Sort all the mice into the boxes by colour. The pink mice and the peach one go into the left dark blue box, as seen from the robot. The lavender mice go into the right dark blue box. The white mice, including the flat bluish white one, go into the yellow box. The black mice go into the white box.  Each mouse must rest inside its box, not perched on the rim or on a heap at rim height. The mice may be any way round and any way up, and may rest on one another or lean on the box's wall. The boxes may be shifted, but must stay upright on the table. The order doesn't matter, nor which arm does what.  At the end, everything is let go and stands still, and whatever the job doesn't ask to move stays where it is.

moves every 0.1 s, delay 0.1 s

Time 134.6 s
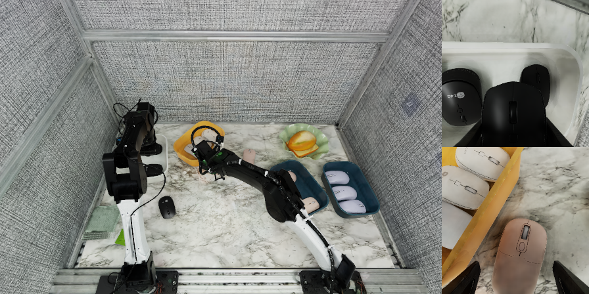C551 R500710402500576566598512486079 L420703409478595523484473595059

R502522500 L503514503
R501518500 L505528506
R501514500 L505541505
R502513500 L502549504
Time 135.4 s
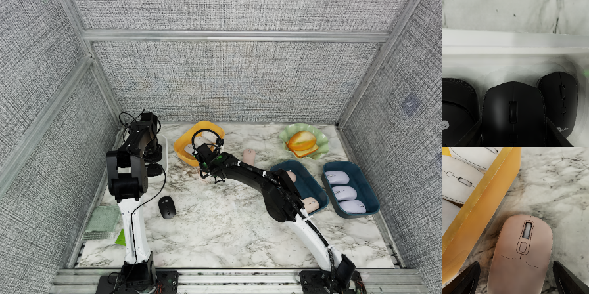C551 R500715402499576565598513487079 L420716409478595522483474595059

R501503500 L502505503
L502505501
L503505500
L502505500
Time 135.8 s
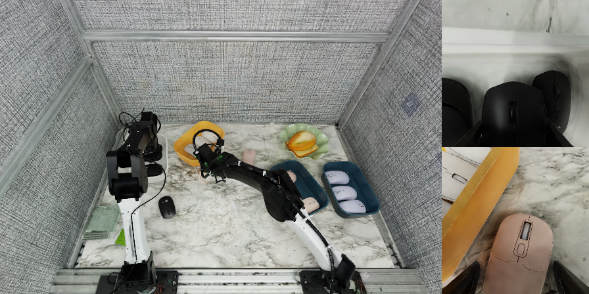C551 R500716403498577564598513487079 L420716410478594524483472595059

R500500500500500500460 L501505499499500500514
R500500500500500500460 L500503499499500500510
R500494500500500500476 L500496499499500500509
R501487500500501500476 L500489499
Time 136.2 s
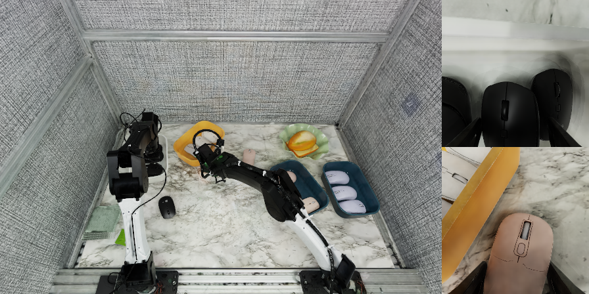C551 R500716403498577564598514487063 L421717411478595524484472595070

R501472499500501500476 L500472499
R502458500 L500457500
R500443501 L500447499500500500511
R501436501 L500445495499500500511
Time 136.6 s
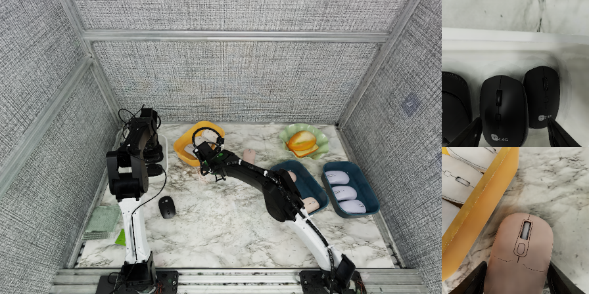C551 R500712402499578563598512487063 L421710412477594525483471594072

R503452499 L500462491497500500506
R505474497 L501481489495500500500
R508493495498500497490 L501497487494500500500
R506495497498500497490 L500502490495500500500
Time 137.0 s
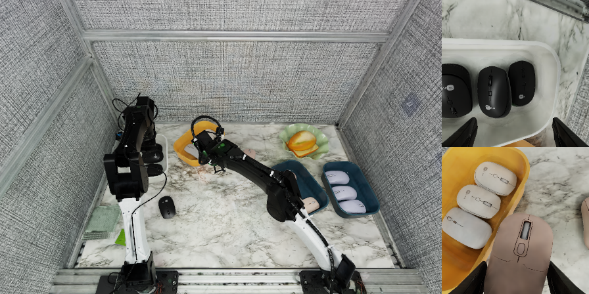C551 R499699403497576564598515487063 L421698413477594526484470594080

R504493499 L500499494
R503491500 L499498495
R501491501 L499497497
R500491502 L499497499
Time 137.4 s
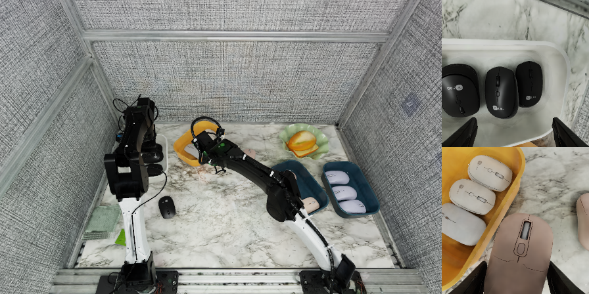C551 R500700402499578563598512487063 L421699411478595523483473595080

R500493502 L499497500
R500497501 L499497501
L499497501
L499497501
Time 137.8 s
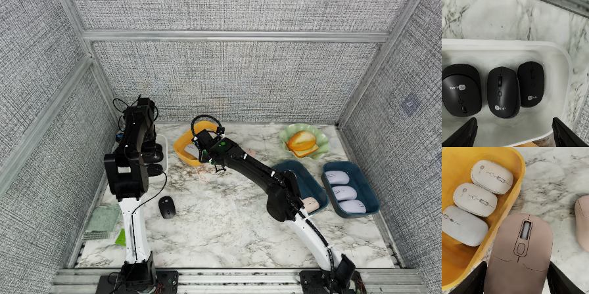C551 R500698402498577563598513487063 L421699410478595522483474595080

L499497501
L499497501
L499497501
L499497501
L500497501
L500498501
L500498501
L500498501
L500498501
L500498501
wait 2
R509497497501503501490
R518496493500505502490
R530491487500508503490
R535475488502510507490
R535462490505512511490
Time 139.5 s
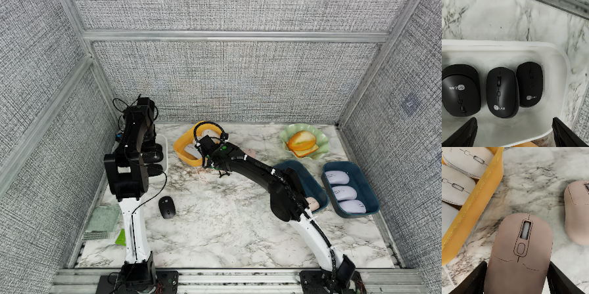C551 R508704398505581559598506483063 L421699410477595523483474595080

R534460491507513512490
R534468489506513511490
R535477487504513509490
R537482485503513508490
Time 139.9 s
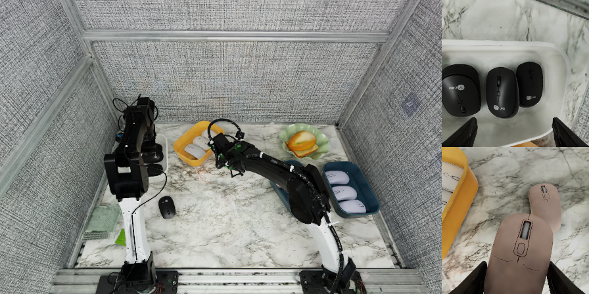C551 R520696394507580560595512473063 L421699410477595523483473595080

R539482485503513508490
R540480484503513508490
R539478485503513508490
R539480484504513507490
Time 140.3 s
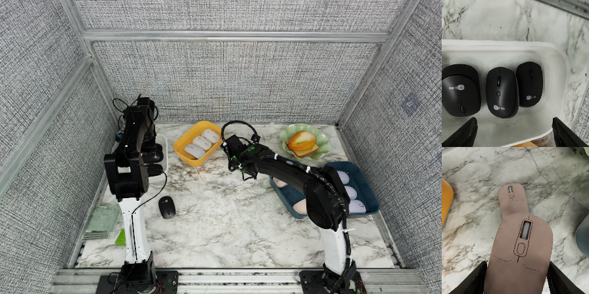C551 R533694388511580559591516462063 L421699411477595523483473595080

R539484483503513507490
R541489481502512506490
R541490481502513506490
R541492481503513506490
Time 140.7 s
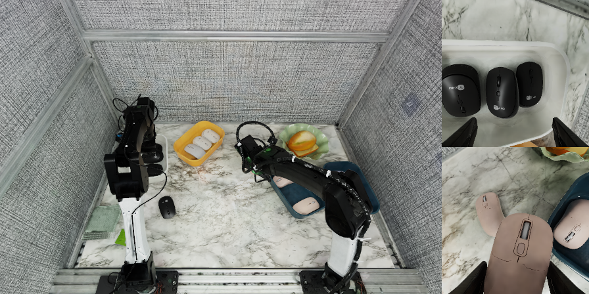C551 R546691383515580558585519452063 L421698411477595523483473595080

R540493481503513506490
R540495481503512505490
R541495481503512505490
R541497481503512505490
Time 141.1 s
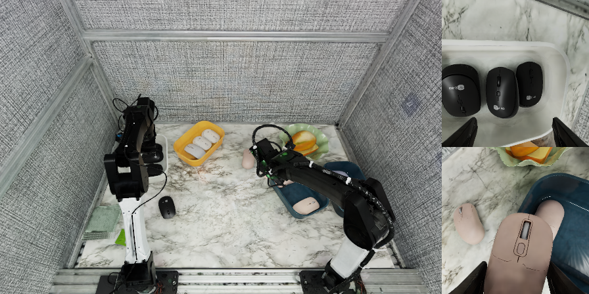C551 R559690377519580557579522442063 L421698411477595523483473595080

R541498481503512505490
R536504482503511505490
R530508484503510504490
R523511487503508504490
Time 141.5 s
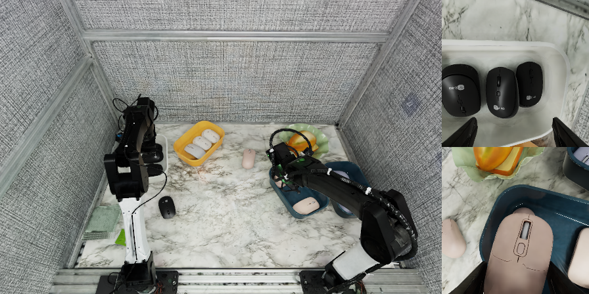C551 R572690372524580556571525434063 L421698411477595523483473595080

R513507492503505504490
R511506494503504504490
R509504495503504504490
R509506493502504504490
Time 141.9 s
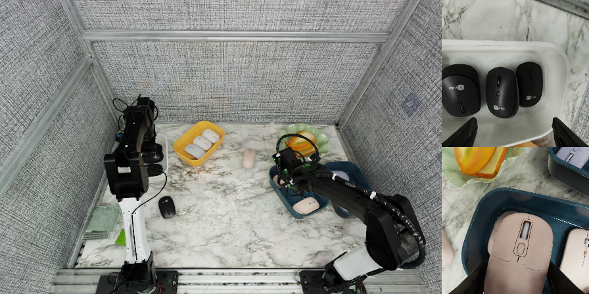C551 R578693369526579555567526431063 L421698411477595523483473595080

R508506493502503503490
R507506493502503503490
R507506493502503503490
R507505494502503503490
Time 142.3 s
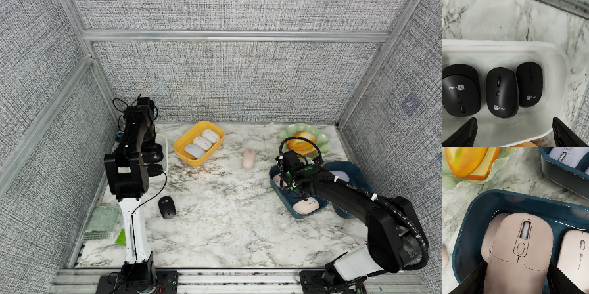C551 R580696368527579555566527429063 L421698411477595523483473595080

R507505494502503503490
R505503495502503503490
R503501495502502503490
R501500496502502503490
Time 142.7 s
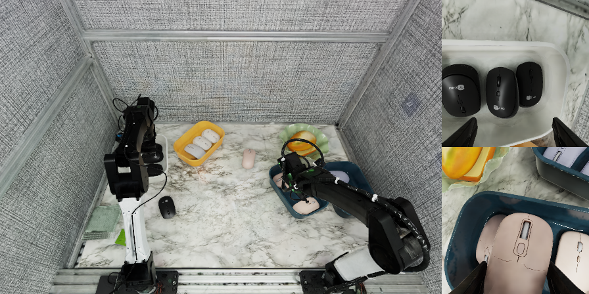C551 R582697368527579555564527428063 L421698411477595523483473595080

R501500495501501503490
R501500495501501503490
R501501495501501503490
R501501496
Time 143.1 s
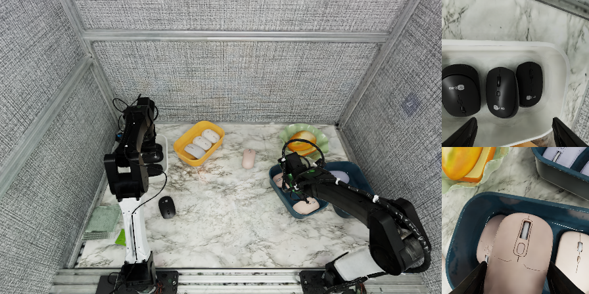C551 R582697367527579555564528428063 L421698411477595523483473595080

R499501498
R499501499
R498501499
hold
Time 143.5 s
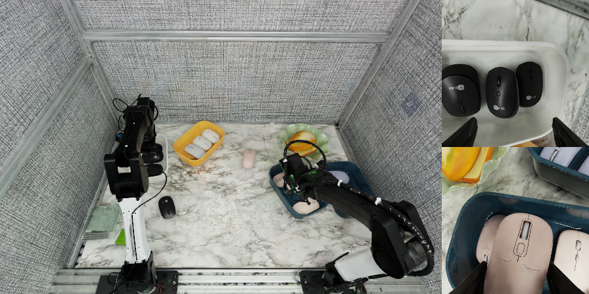C551 R582697367526579556562530428063 L421698411477595523483473595080

hold
hold
hold
R500515501
R500529501
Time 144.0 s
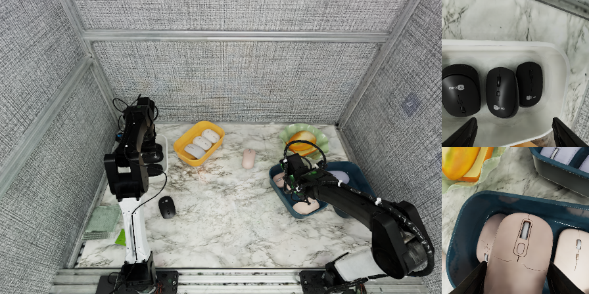C551 R582697366526579556562531428063 L421698411477595523483473595080

R500536501
R499535504
R497530506
R497528507
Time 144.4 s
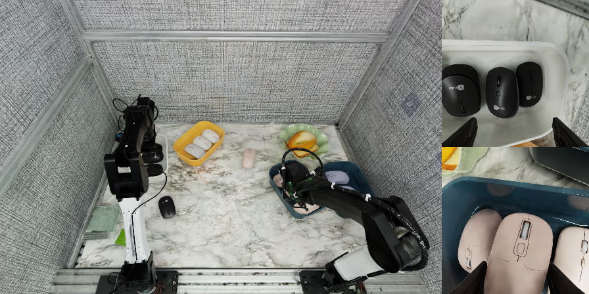C551 R583707365526580555563529428063 L421698411477595523483473595080

R498520506
R498514504
R498507504
R499505503
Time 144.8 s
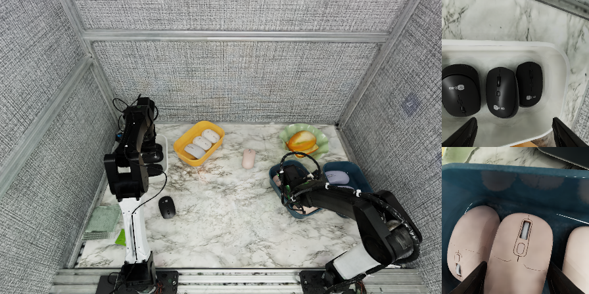C551 R582712366525579556562531428063 L421698411477595523483473595080

R500507501
R501507500
R501506499
R501503499
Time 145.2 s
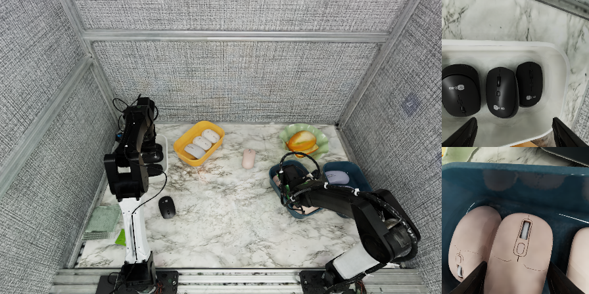C551 R582712367525579556562531428063 L421698411477595523483473595080

R501500500499501499514
R500499500499501499509
R500492500499500499508
R501485500
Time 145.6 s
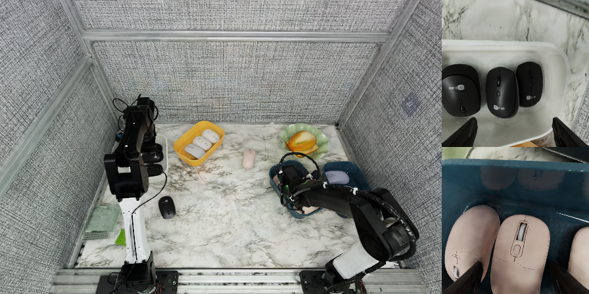C551 R582713366526579555562530428073 L421698411477595523483473595080

R500469501
R500454501
R500442500501500500511
R502439497501500500511
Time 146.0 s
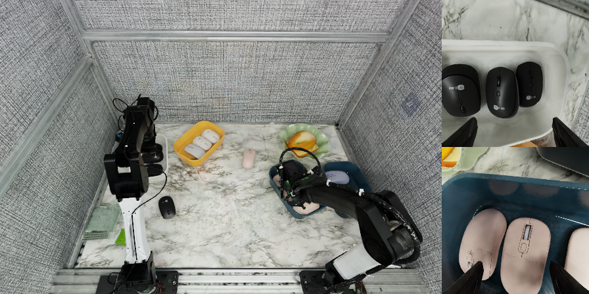C551 R581705368526579556562531428075 L421698411477595523483473595080

R504460493498500498506
R506481490496500497500
R506495489495500497500
R505497492497500497500
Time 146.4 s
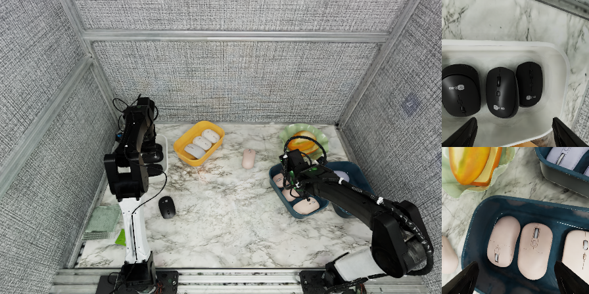C551 R581694368525579557561532428083 L421698411477595523483473595080

R503495495
R502494497
R502494499
R501493500
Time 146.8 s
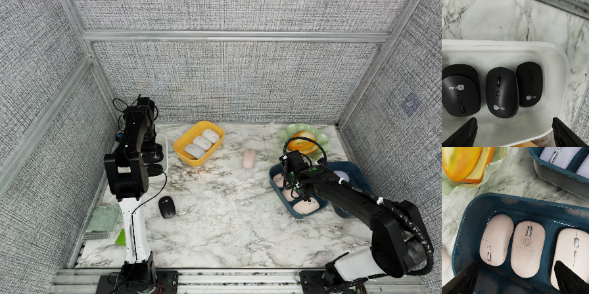C551 R582694367526580554562529427083 L421698411477595523483473595080

R501493502
R500494502
R500497501
hold
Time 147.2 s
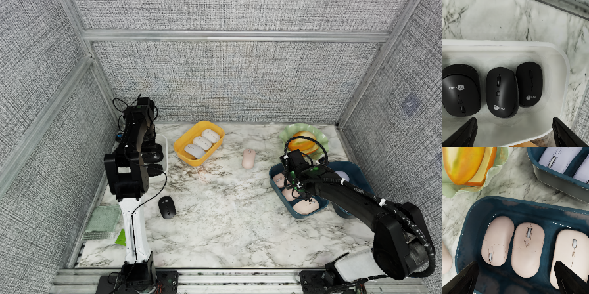C551 R582693367527579555562530427083 L421698411477595523483473595080

hold
hold
R493501507499497500500 L504498491498505500500
R487501514497494499500 L508495482497511501500
R478502523496490497500 L513493469494518502500
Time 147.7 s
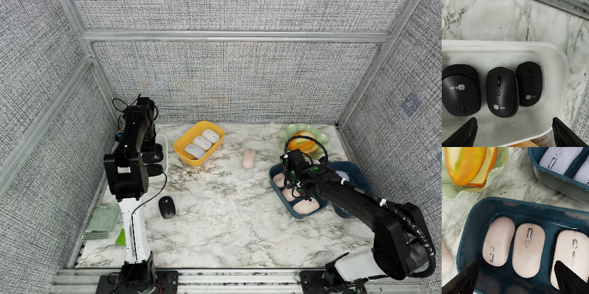C551 R582691368527579556562530428083 L421698409477595523485473595080

R472507527493487496500 L518493463493524502500
R468512527491484495500 L521496463493527502500
R466512526490483495500 L522500463492529502500
R465512526490483496500 L521505463492530502500
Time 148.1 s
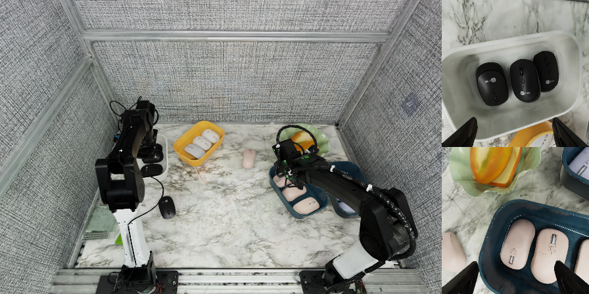C551 R575690378524579557570526433083 L426692397479595522505478597080

R465513525490483496500 L521509462491531502500
R465514524490482496500 L521513462491531502500
R465515523490482496500 L521514462492531501500
R465516523490482496500 L522516462492531501500
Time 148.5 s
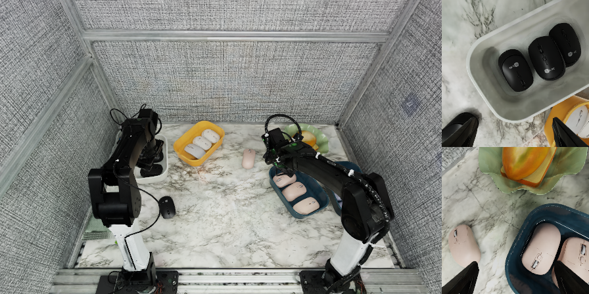C551 R566689389520580556580520443083 L432692384482596521532486594080

R465517523490482496500 L521516462493531501500
R465520523489482496500 L521518463493530501500
R465522522489482496500 L521520463493530501500
R465528521490482496500 L520525465493529501500
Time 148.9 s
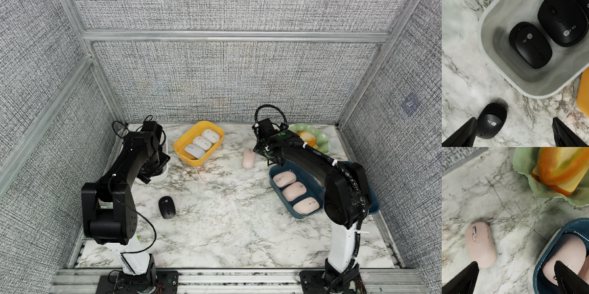C551 R556689400515582556588515454083 L438695371486597519558492581080

R466534518490482495500 L520529465494529501500
R475531509491486497500 L514524477495521500500
R477532508491487497500 L513522480496519499500
R479530507492489498500 L512521484497517499500
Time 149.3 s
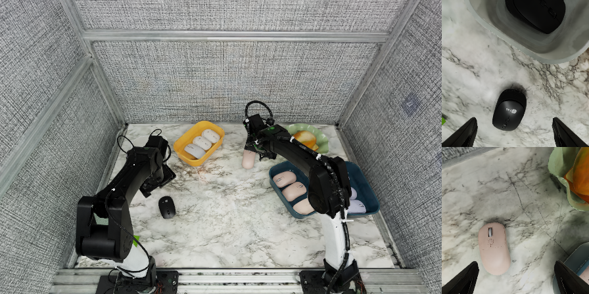C551 R548693407512584553594508466083 L443700360489598518576497565080

R477529511494489499500 L513523479496517499500
R481528505494491499500 L511518485496513499500
R482528502493492499500 L509516488497511499500
R483526503494492500500 L508516489497510499500
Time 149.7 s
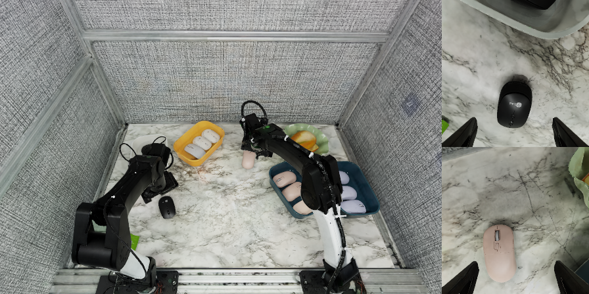C551 R545696411510585552596506472083 L445704355491598518584498555080

R483525504494493500500 L508517486496509499500
R484526501494493500500 L508516487496509499500
R485526501494494500500 L507515489497508499500
R485526500494494500500 L507514489497507499500
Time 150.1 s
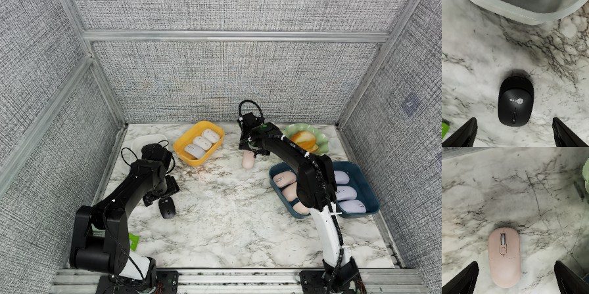C551 R543698414509585552597504476083 L447706352491598518588499548080

R485525500494494500500 L506514489497507499500
R485526500494494500500 L507514489496507499500
R487525498494494501500 L505513491496506499500
R488524496495495501500 L505512493496504499500
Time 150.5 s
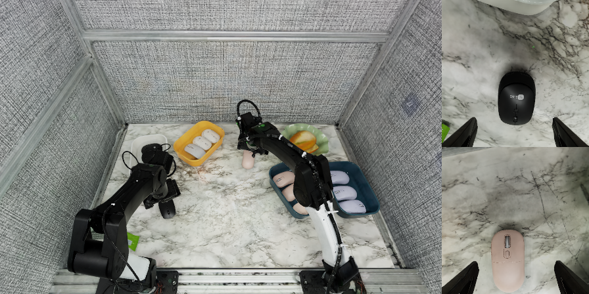C551 R541699416509585552598503478083 L448707350492598518590499544080

R490522495495496501500 L504511494497503498500
R490522495495497501500 L503510494497502498500
R490522495495497501500 L503510494496502498500
R490522495495497501500 L503510494496502499500
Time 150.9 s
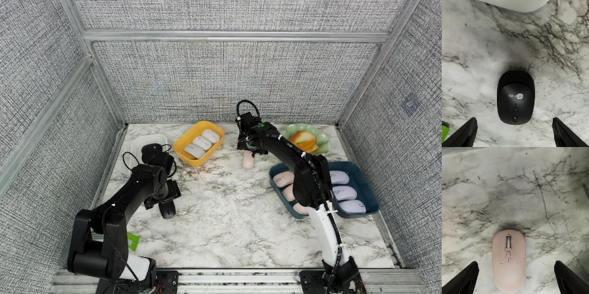C551 R540700416508585551598503479083 L448707350493598518591499542080

R492520496496497501500 L502509495497501499500
R494514498497498501500 L501508496497501499500
R498506499 L501506498
L501503500
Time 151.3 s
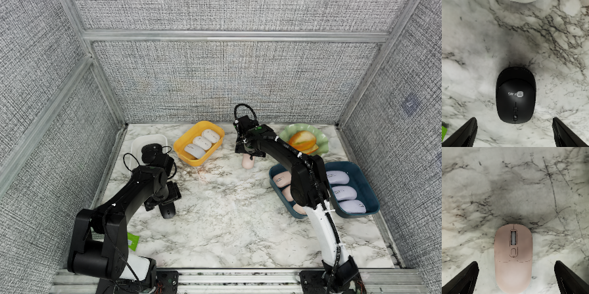C551 R538705414506588548598503482083 L449709349494598516591499541080

hold
hold
hold
hold
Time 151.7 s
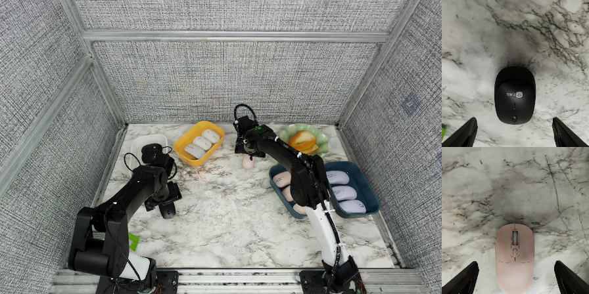C551 R538705414505588548598504482083 L449710349494599515591499540080

hold
R501498501
R501498501
R501498501
R501498501
R501498501
R501498501
R501498501
R500498501
hold
R500498501
R500498501
R499511499500501500496
R499524498500502500500
R500536498
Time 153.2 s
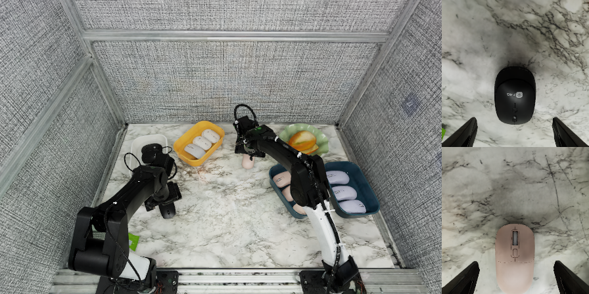C551 R538706415505588548598504482081 L449710349494599515591499540080

R500543498
R499533500 L499512502500501501500
R498522501 L498525503500502501500
R498512501 L498535503
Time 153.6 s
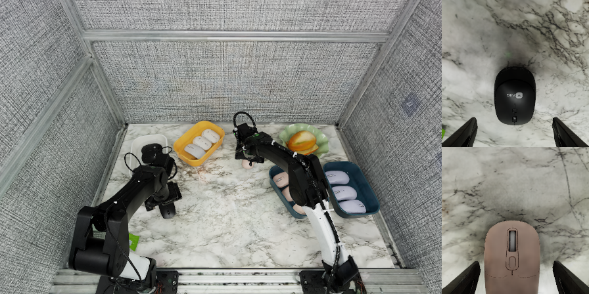C551 R538715414506588547598502482079 L449711349494599515591499540080

R498507501 L498540501
R499507499 L499526504
R499508498 L500513507504501500500
R499508498 L500503507504501500500
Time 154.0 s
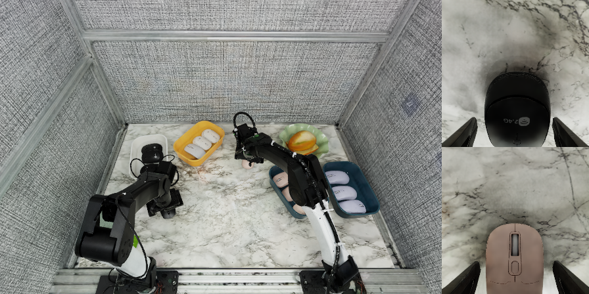C551 R538715414506588548598504482079 L449721348494599512592501539080

R500508497 L499502504503501500500
R500508497 L499503501
R500506497 L499503500
R499503499 L499503499
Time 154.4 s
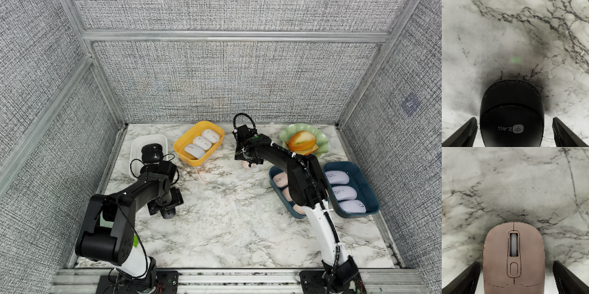C551 R538717414506588548598504481079 L449722350494599515592499539080

L499501499
R500499501501500500460 L499501499500500500462
R501499501501500500460 L499500499500500500462
R501499500500500500476 L499500499500500500480
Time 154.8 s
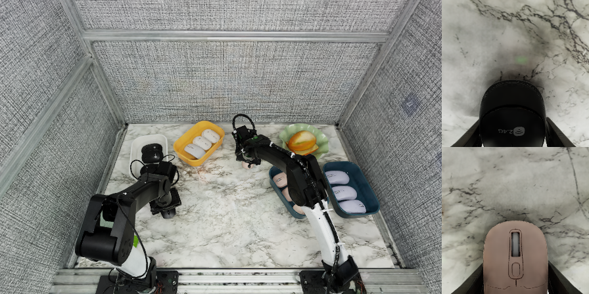C551 R538718414506588548598504480059 L449722350494599515592499538061

R501499499500500500479 L499500499500499500484
R501499499500500500479 L499500499500499500484
R501499499500500500479 L499500499500499500483
R501492499 L499493499
R501486499 L499487499
R501471499 L500472499
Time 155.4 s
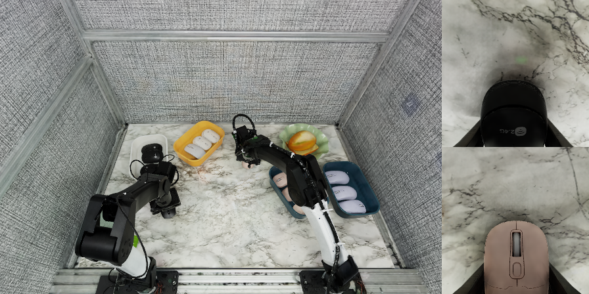C551 R538718414506587548598504480058 L449722349494599515592499538059

R501456499 L501458501
R500441501 L502446505
R499432503 L501443503
R500446500 L500461497
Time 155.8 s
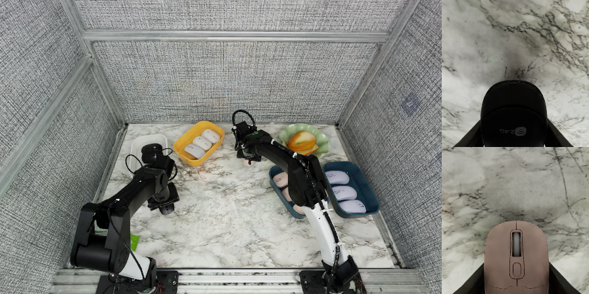C551 R537710414507588547598503480058 L449711351495598517592498539059

R503465497 L500479493
R505482494 L500492492496500501490
R503483496 L500493496
R501481500 L501493501
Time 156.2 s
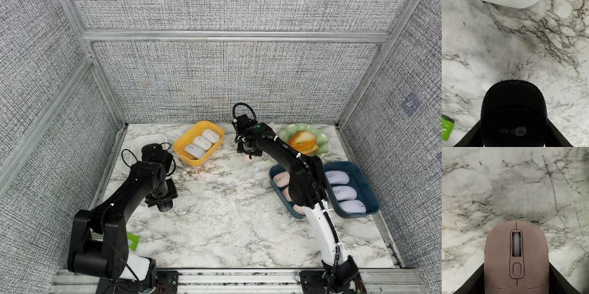C551 R538704414507588546598502480058 L449705349494599515592499539059

R500480501 L501492503
R500481502503500501490 L501493504
R500483503503500501490 L501496503
R500485502 L501498501
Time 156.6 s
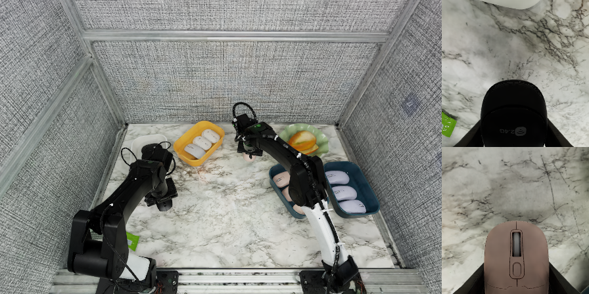C551 R538702414508589546598502480058 L449704349494599515592500539059

R500488502
R500491501
R500494501
R500498501
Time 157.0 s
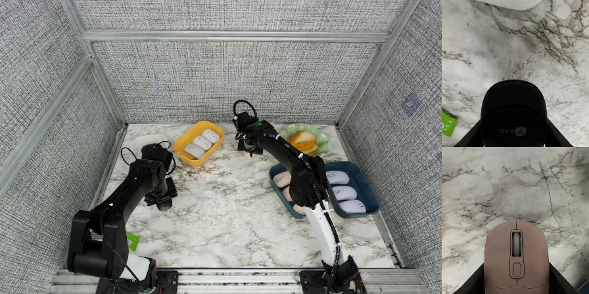C551 R538699414507588548598503480058 L449704349494599515592500539059

hold
hold
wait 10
R506498494499503501490 L497499507501496499490
R512493487499506501490 L494497513501491499490
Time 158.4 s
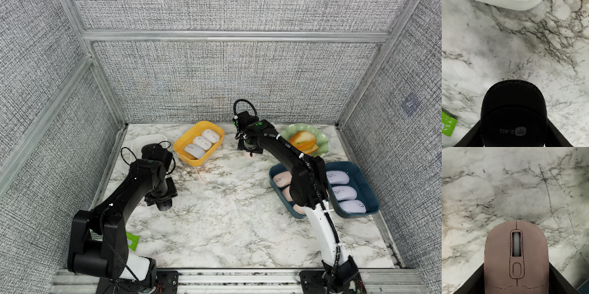C551 R538699414507587548598503480058 L449703349494599515592500539059

R520488478499510502490 L491496520501485499490
R524482473500513503490 L488496523500481499490
R526478473501516504490 L486497522500479499490
R527479474502517504490 L485497521499478499490
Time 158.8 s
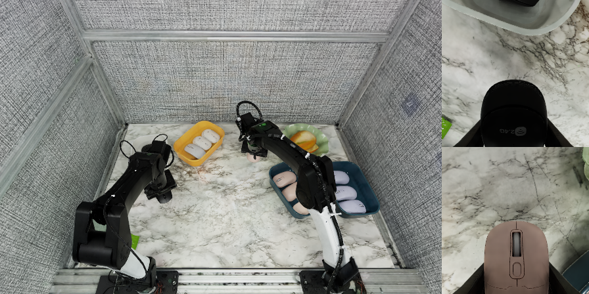C551 R542695407510589545596503474058 L447701357493598517586498551059

R530487472501518503490 L485498520499477499490
R534494470499519502490 L485498520499477499490
R535499469499520502490 L485500519499477499490
R535501469500520502490 L484501518499476499490
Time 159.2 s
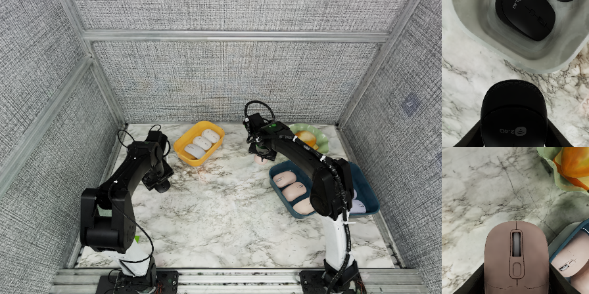C551 R550689398513588545591507460058 L442699366491598517573495568059

R535503467500520502490 L484502518499476499490
R534503468501520502490 L484503519499476499490
R533503470502520502490 L485503519499477499490
R533504470503520502490 L485503519499477499490
